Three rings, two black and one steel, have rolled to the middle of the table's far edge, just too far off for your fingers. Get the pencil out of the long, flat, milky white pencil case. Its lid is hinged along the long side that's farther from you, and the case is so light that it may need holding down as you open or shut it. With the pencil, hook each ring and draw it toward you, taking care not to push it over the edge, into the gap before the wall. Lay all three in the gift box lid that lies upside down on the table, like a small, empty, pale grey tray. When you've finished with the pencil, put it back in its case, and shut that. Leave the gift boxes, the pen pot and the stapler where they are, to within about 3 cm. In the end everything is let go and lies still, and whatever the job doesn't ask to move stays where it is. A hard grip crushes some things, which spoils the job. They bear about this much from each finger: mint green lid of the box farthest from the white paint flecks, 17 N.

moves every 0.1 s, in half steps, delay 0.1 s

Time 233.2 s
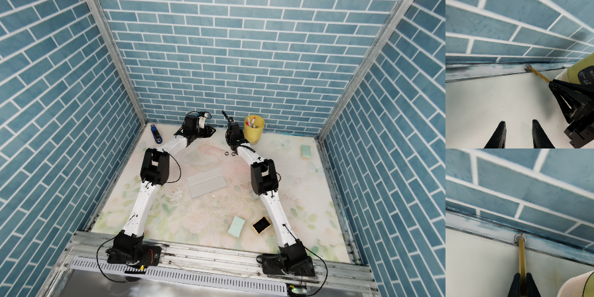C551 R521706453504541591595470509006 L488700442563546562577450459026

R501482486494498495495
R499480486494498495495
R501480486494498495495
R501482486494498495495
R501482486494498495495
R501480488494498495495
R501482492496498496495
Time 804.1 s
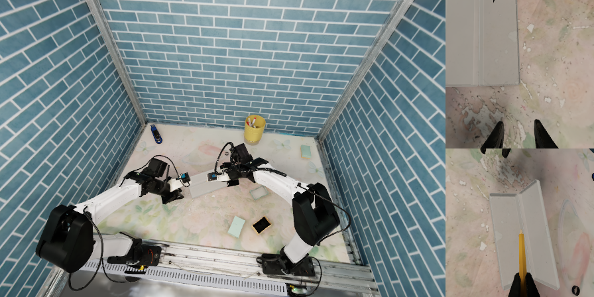C551 R495685354430570516476456587005 L453698339549584523537503407030

R491534487491492491496
R497534486491494491496
R499532488491496493496
R499534488491496493496
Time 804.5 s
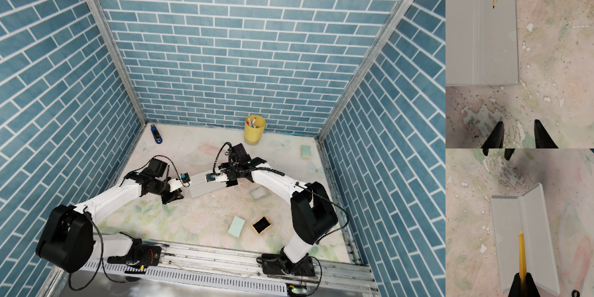C551 R494685354431571515474456586005 L453698339549584523537503407030

R499534486491496493496
R499530488491496493496
R501520490494496495496
R502510496
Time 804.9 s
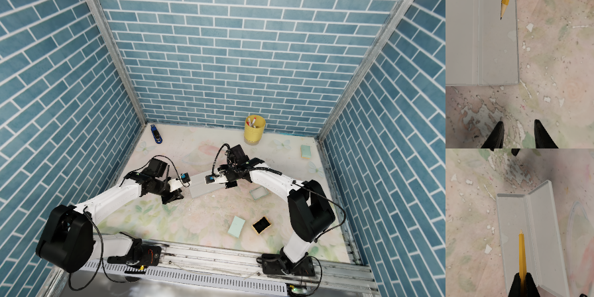C551 R493689353432573511471460587005 L453698339549584523537503407030

hold
hold
R498496502
hold
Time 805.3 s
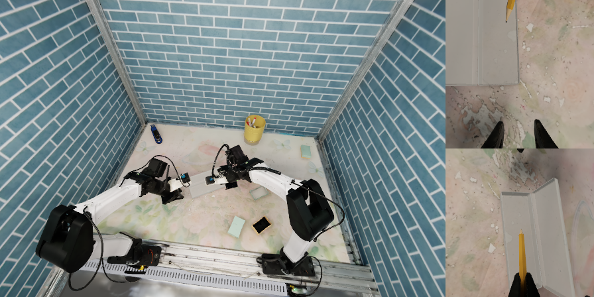C551 R494690352433574510470461587005 L453698339549584523537503407030

hold
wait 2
R493522511500500502509
R486546521
R478562530
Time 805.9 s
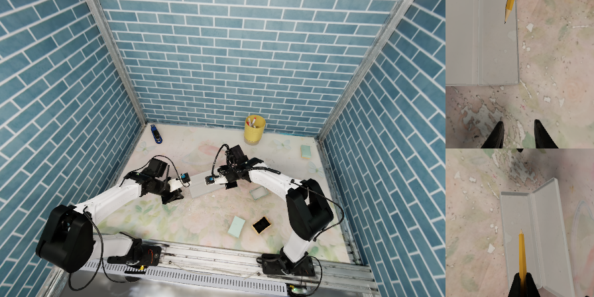C551 R493691353433574510470461587006 L453698339549584523537503407030

R477566532502498502500
R482548524504498504500
R487530517506498505500
R495512514506498505500
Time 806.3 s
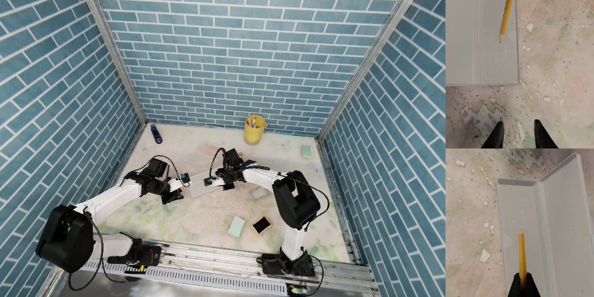C551 R491702356435575508469464588006 L453698339549584523537503407030

R501512510504498506500
R509520509
R513524509
R517528511
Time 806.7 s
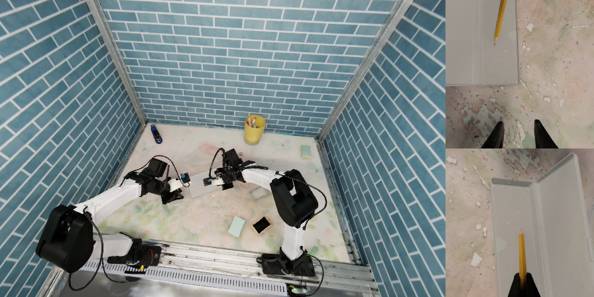C551 R490703358433574509469461587006 L453698339549584523537503407030

R521530512
R523536512
R523542510
R525546508
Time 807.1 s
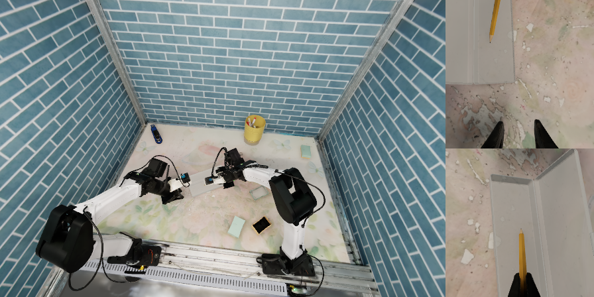C551 R491704361431572509469459586006 L453698339549584523537503407030

R524550504496502494500
R524548500495504492500
R524548498493504491500
R524550496493504491500
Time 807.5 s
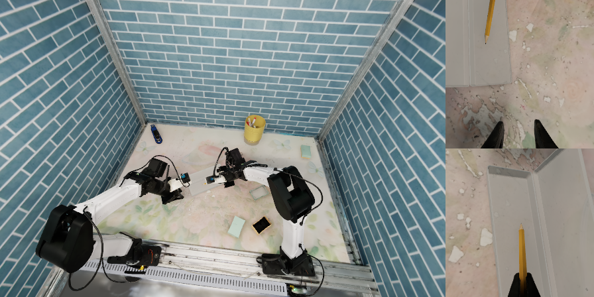C551 R491706363430570510469457585006 L453698339549584523537503407030

R526546494493504491500
R526548494493504491500
R526548494493504491500
R523548492491502491500
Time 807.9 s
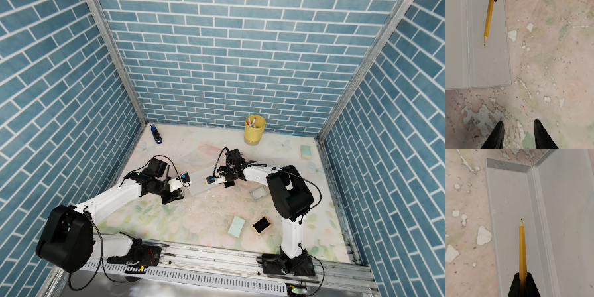C551 R491707364429570510470457585006 L453698339549584523537503407030

R525548492491502491500
R523544488491504491500
R523540488491504491500
R523538486491504491500
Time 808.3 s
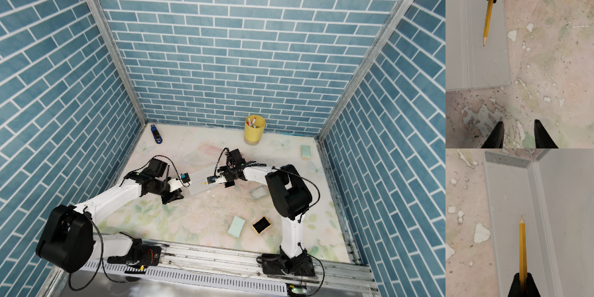C551 R492709365429570511470456585006 L453698339549584523537503407030

R523538486491504491500
R523538486491504491500
R521538486491504491500
R521534486491502491500
R517528487491502491500
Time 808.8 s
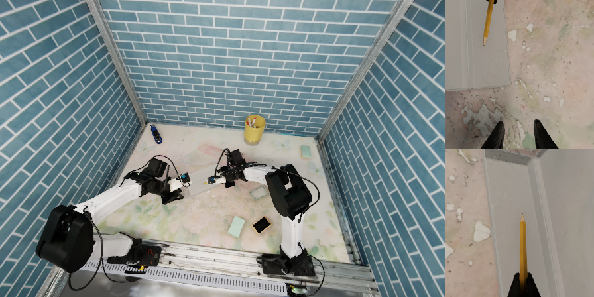C551 R492710365429570511470456585006 L453698339549584523537503407030

R515524485491502493500
R513520485493502493500
R509516487493500493500
R505508494496500494509
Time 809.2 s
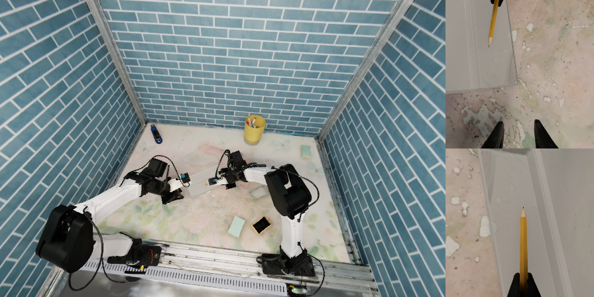C551 R493712364430571510470458586007 L453698339549584523537503407030

R504506494
R504506496
R504506496
R502506498
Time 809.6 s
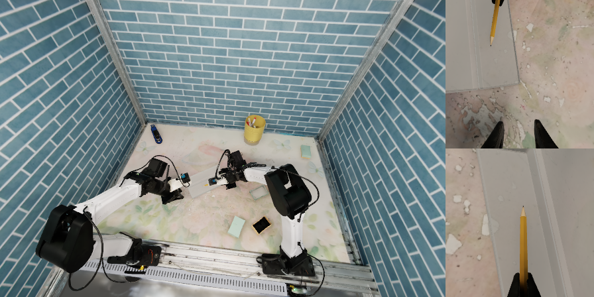C551 R494712364431572510470459586007 L453698339549584523537503407030

R502504496
R502504496
R502504496
R500504498
R500504498
R500504496
R500504498
R500504498
R500504498
R500504498498500500514
R500504500498500500505
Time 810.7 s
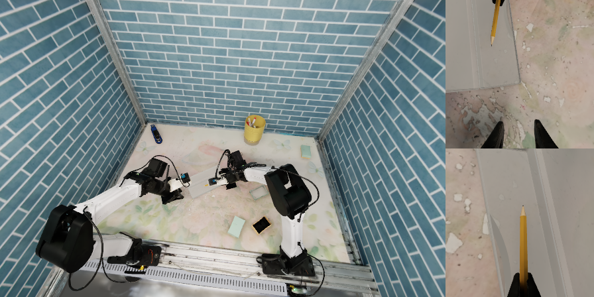C551 R494712364432572510469460586007 L453698339549584523537503407030

R494500502
R494500502
R490496505
R491492507
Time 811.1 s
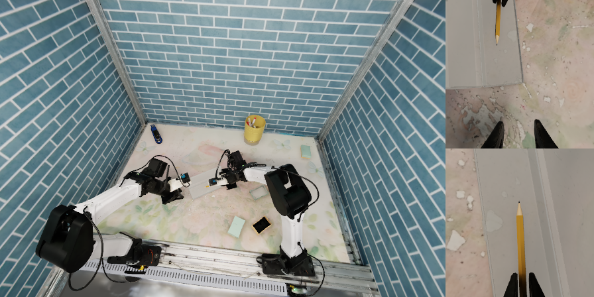C551 R495713363433573509469461587012 L453698339549584523537503407030

R495474506
R501454508
R513430515
R522406526503502508500
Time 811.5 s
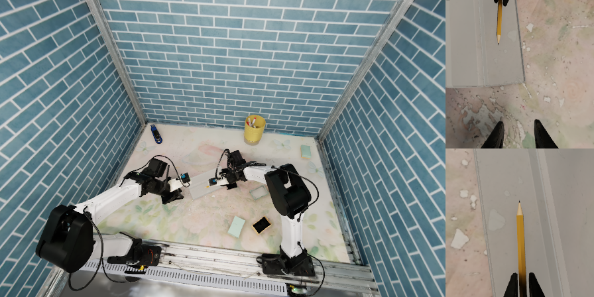C551 R496713363434575507468464588012 L453698339549584523537503407030

R531384540503502512500
R528362552507502515500
R502366552518498521500
R488372545520496524500
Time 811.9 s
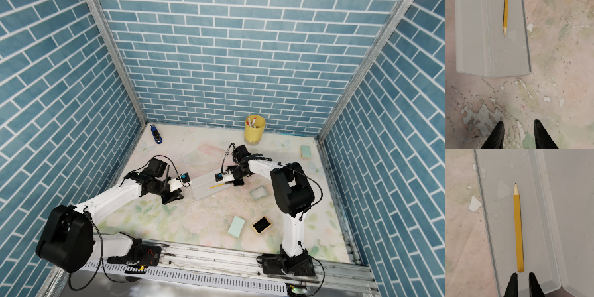C551 R506709365441580501470476592012 L453698339549584523537503407030

R486372545516496527500
R489354563514498529500
R481362566519498531500
R468390575506502530500
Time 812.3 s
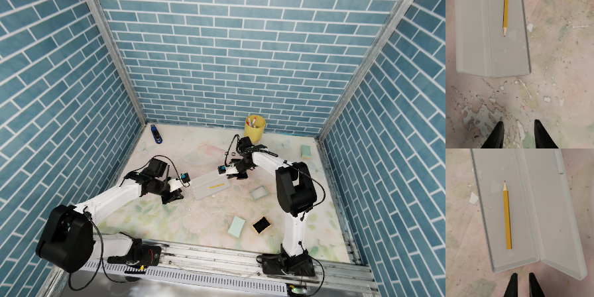C551 R508702367441581499470479593012 L453698339549584523537503407030

R452420572492504529500
R437428587484508529495
R429424592482512532495
R439420563488510531500
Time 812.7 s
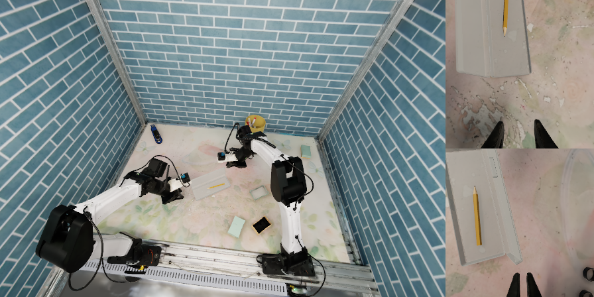C551 R506696381439579497475485596005 L453698339549584523537503407030

R440426549488510529496
R439432539484510527500
R427442536488510529500
R423458516490508529500
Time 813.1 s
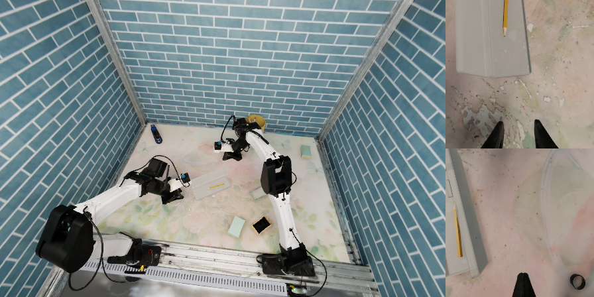C551 R502695390436577493482494598000 L453698339549584523537503407030

R425464488490506525500 L529504510500494500500
R421456496500504528500 L556506520500488500500
R426452508508504527500 L571510528500484500500
R437450517512504529500 L555510534500480500500
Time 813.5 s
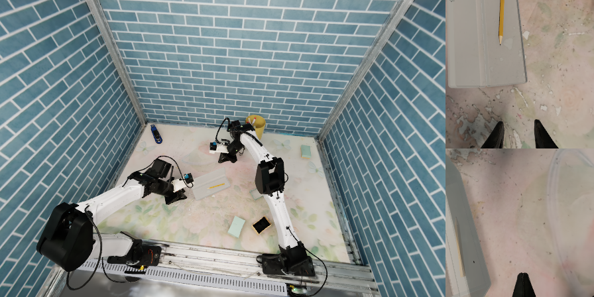C551 R497699387436576486485505599000 L457698339550584523537503407030

R438438527519504531500 L537518537502478502500
R440432531521504530500 L527522534502480502500
R438426531523502532500 L524528528502484502500
R438422529523500532500 L520526524502486502500
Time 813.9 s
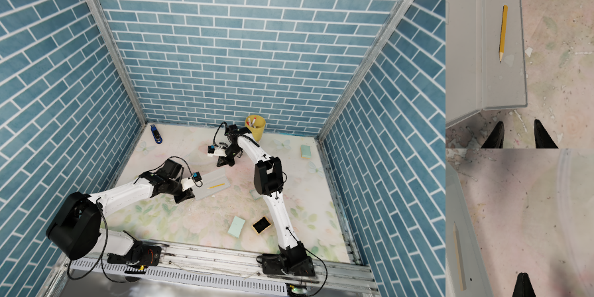C551 R494704385437576483488512599000 L466701341548584525542502409030

R440422527523500530500 L516522523502490502500
R442420529523500530500 L512522519502490504500
R444422529521500530500 L509524515500492504500
R446422528521500530500 L511522513502492504500
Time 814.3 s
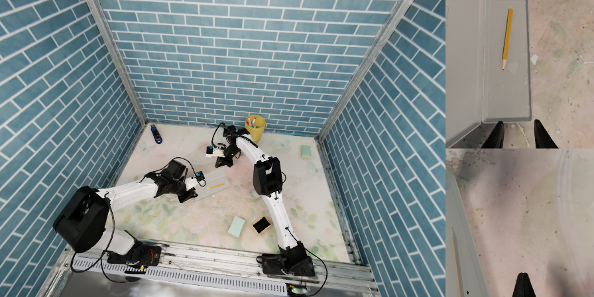C551 R493705385436575483488512599000 L468703343548584526544503410030

R446424528521500530500 L511522513500492504500
R446424528521500530500 L507520511500494504500
R446424528521500530500 L503518510500494504500
R448424528521500530500 L501512508500494504500
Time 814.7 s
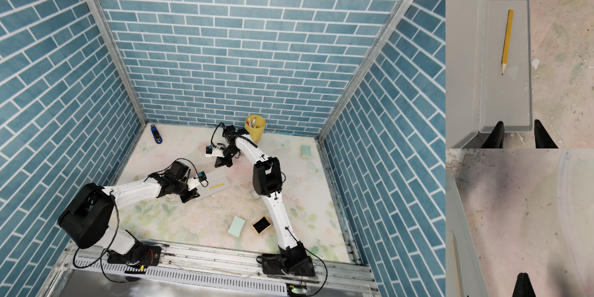C551 R492705385436575484489512599000 L470705344548584527545503411030

R450426528521498530500 L501510508502494502500
R452426528521498530500 L498512506
R452424528521498530500 L498512504
R456428526520498528500 L496514502
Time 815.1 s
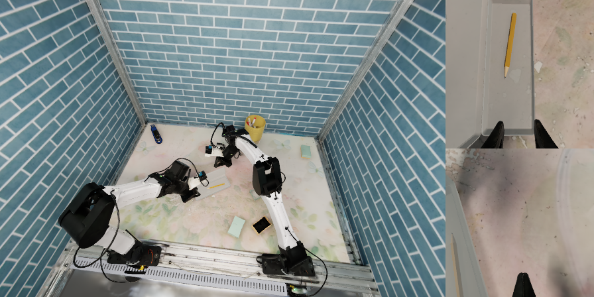C551 R491704385435574484489512599000 L471705345548583529547504412030

R464432525520498524500 L496514498
R474440522520500518500 L496510496
R484450519515500513500 L496506496
R493470513511500507500 L498504496
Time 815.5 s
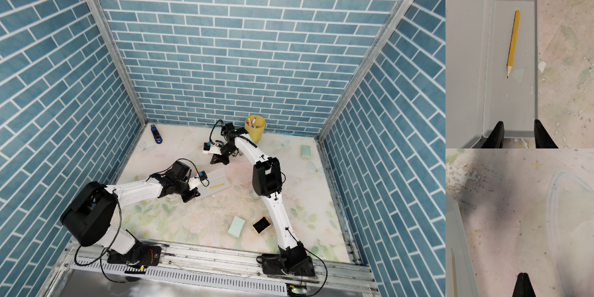C551 R486698387428569488488504599000 L470706346546584530548505412030

R498496504
R504514498
R506518496
R506516496496500496500
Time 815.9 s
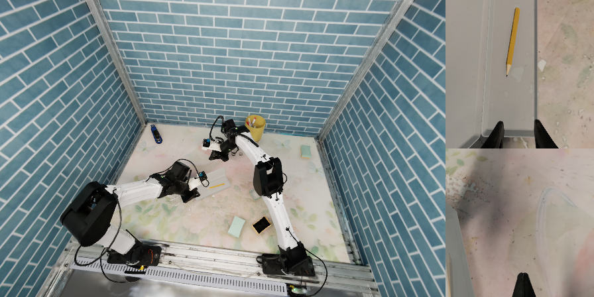C551 R485694389426566491487499599000 L470706345546584529548504412030

R504512496
R504510498
R504510498
R504510498
R504510498
R504510498
R504508498 L507502493498502500500
R504508498 L515502491498504500500
R502506500 L519502488
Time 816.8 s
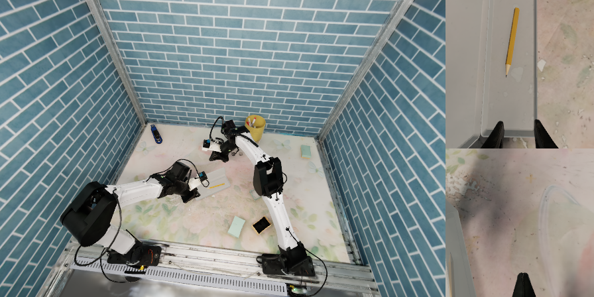C551 R485695388426567490487501599000 L471707345546584529547504412030

R502506500 L515500493
R502504502 L514498497500502500500
L514498499
L518498499502502500500
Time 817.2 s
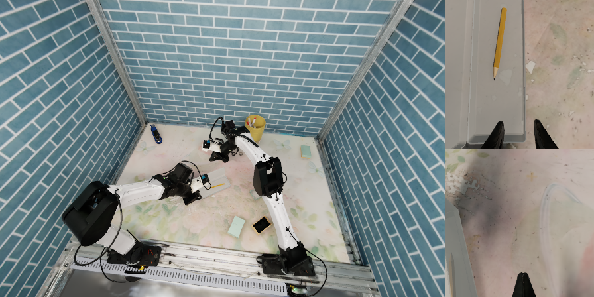C551 R486695388427567490488501599000 L473707343547584527545503411030

L520494500
L516492505
L513492509
L509490511
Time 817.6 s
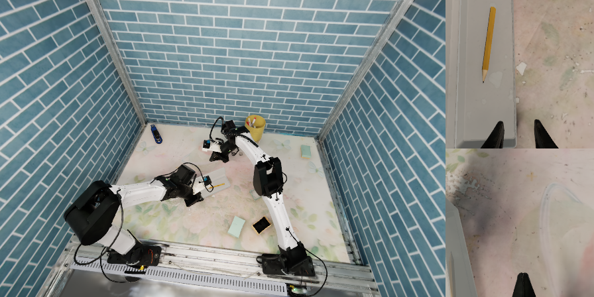C551 R486695388427567490488501599000 L475708341546585525544503410030

L507490511
L507490511
L507490511
L507490511
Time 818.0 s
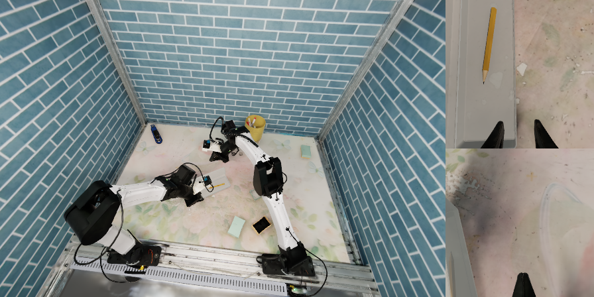C551 R486695388427567490488501599000 L475708341546585526544503410030

L507490509
L505492508
L502496504
hold
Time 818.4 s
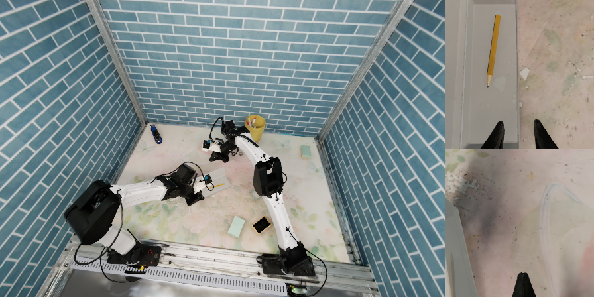C551 R486695388427567490487501599000 L476707342547584527545504411030

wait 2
L500524500
L500548500
L498546498
L493534493
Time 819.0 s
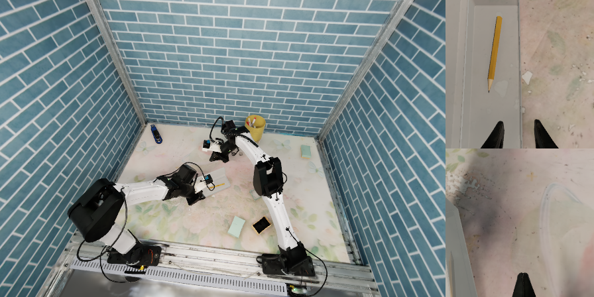C551 R486695388427567490487501599000 L476710343547584527545504411030

L496512494500502500492
L498506496502502500492
L493508493500502500495
L493510491
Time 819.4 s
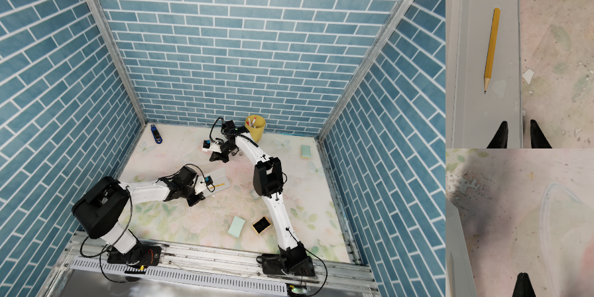C551 R486696388427567490487501599000 L476712343547584528545504411023

L493510491
L495506492
L498502496498502500478
L498500498500500500478
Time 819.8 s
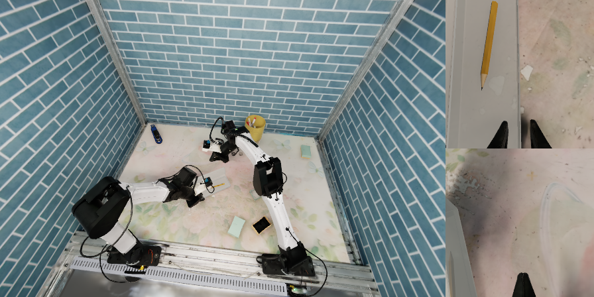C551 R486696388427567490487501599000 L476713343547584527545504411015

L500500498500500500493
hold
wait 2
R498504470500488500500
R497510440500476500500
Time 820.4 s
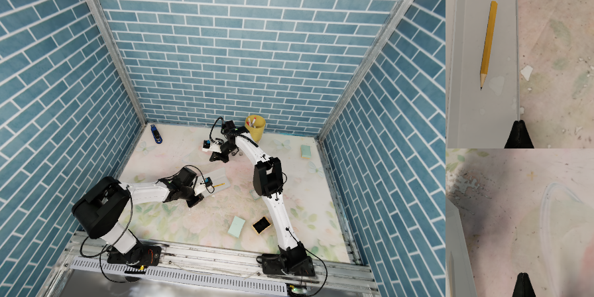C551 R486696388427567490487501599000 L476713343547584527544504410002

R498512422498470500500
R493486438502476504500 L492500497
R487454465509484509500 L484500497
R488440481511490509500 L480500498
